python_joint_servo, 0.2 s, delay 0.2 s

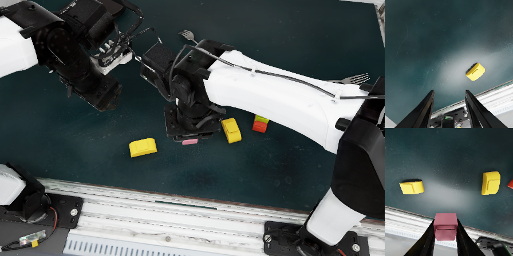R joints 58 100 80 -66 0 43, 174 -19 110, 4 7 -100, 27 -96 -6, 31. L joints -30 78 64 -65 0 0, 230 175 134, 16 -9 -98, -49 -87 0, 54. Camera -106 -56 700, 45 5 -89, 12 -99 1
right.servo_j([1.015, 1.737, 1.397, -1.155, 0.001, 0.749])
right.gripper.move(0.031)
left.servo_j([-0.520, 1.365, 1.118, -1.131, -0.007, -0.004])
left.gripper.move(0.054)

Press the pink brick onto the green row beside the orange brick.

right.servo_j([0.577, 1.758, 1.441, -1.255, 0.006, 0.542])
right.gripper.move(0.000)
